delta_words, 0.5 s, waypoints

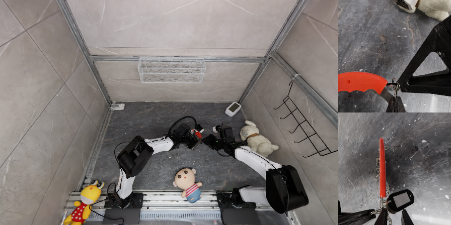R 239 800 415, -50 71 50, 73 65 -19, 17. L 196 792 419, 80 55 25, 39 -14 -91, 2. Camera 905, 1 78 63, 100 -1 0

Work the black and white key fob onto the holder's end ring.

R right 2 up 4 near 3 tipaway 1 ccw 1 open 1 L left 1 down 2 near 1 tipaway 0 close 1
